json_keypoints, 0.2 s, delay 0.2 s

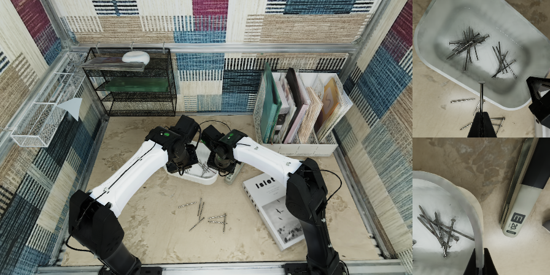R 363 -4 99, 27 4 -96, -34 -93 -13, 5. L 322 124 189, 31 -10 -95, 22 -96 18, 2. Camera -112 62 886, 62 -2 -78, -2 -100 0
{"right": {"points": [330.3, -8.6, 214.4, 366.7, 7.3, 100.5, 358.3, -15.6, 97.3]}, "left": {"points": [284.7, 136.3, 302.4, 324.1, 113.2, 190.9, 319.3, 134.3, 187.0]}}

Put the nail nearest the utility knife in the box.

{"right": {"points": [330.6, -8.6, 214.5, 366.1, 5.3, 100.3, 359.3, -13.3, 97.7]}, "left": {"points": [356.6, 155.9, 227.6, 405.6, 127.6, 121.3, 399.5, 145.7, 115.5]}}
